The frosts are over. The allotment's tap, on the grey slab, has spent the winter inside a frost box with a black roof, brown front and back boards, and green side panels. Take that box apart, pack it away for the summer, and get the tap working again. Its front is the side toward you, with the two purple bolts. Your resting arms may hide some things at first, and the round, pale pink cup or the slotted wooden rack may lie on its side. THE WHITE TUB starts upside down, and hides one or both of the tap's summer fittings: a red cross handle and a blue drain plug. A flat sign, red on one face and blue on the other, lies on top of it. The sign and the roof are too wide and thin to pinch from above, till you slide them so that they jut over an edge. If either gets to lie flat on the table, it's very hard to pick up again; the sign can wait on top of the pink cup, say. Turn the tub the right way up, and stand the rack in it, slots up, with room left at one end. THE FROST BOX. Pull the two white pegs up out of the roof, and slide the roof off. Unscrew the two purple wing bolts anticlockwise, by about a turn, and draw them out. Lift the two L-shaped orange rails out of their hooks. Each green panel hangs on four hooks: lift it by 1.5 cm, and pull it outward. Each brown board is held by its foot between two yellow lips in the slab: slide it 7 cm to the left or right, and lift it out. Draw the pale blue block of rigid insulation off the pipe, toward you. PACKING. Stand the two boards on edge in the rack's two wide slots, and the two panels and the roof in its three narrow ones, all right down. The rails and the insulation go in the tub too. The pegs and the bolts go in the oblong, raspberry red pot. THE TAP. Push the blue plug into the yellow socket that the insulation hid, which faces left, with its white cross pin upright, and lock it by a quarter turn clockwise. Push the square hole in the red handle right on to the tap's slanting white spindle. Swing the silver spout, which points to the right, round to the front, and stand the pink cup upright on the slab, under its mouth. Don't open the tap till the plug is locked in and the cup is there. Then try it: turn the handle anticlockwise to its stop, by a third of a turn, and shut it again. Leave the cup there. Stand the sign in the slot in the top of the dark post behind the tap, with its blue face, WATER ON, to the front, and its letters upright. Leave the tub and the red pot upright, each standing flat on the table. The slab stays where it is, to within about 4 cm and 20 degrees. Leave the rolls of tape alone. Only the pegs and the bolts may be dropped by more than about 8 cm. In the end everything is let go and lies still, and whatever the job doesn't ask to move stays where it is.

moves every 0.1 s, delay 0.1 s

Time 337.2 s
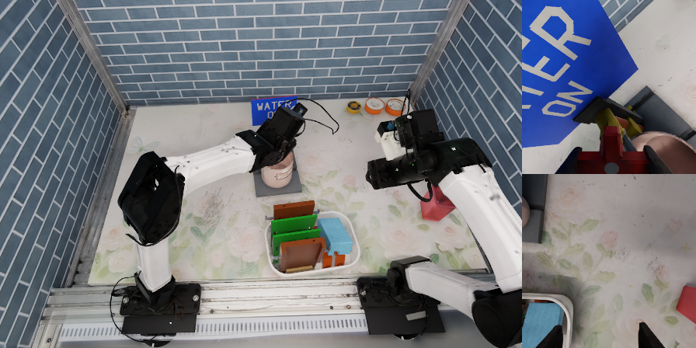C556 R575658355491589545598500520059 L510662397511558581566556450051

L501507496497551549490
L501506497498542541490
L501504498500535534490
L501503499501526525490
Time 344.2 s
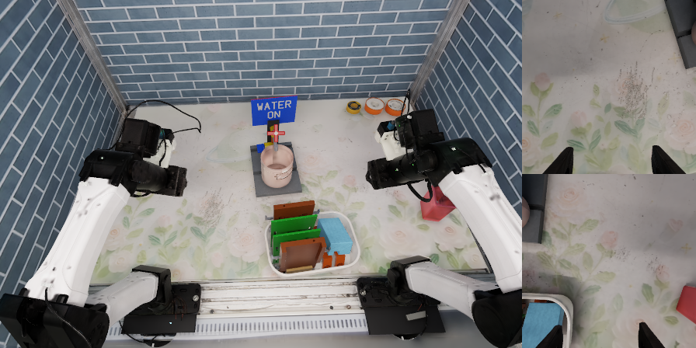C556 R575658355491589545598500520059 L443657351507588547599500485065

done
